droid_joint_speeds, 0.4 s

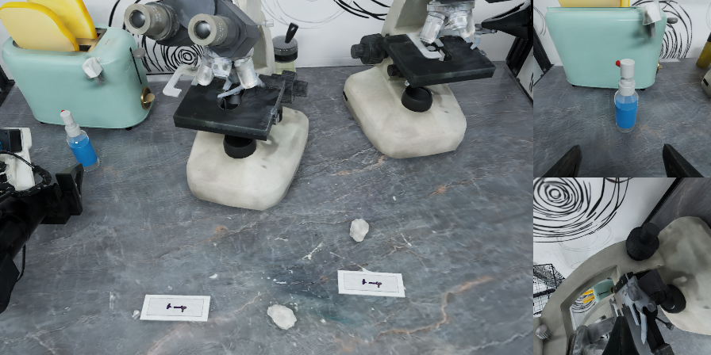R joints -23 137 133 -54 -58 38, 563 -379 209, 60 67 -44, -31 -32 -90, 0. L joints 8 105 18 74 12 3, 393 327 76, 97 -7 -23, -7 -100 1, 72. Camera -59 3 553, 66 -1 -75, -4 -100 -2

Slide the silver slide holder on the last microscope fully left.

[0.04, 0.23, 0.37, -0.12, 0.03, 0.04, 1.00, 0.00, 0.00, 0.00, 0.00, 0.00, 0.00, 0.24]
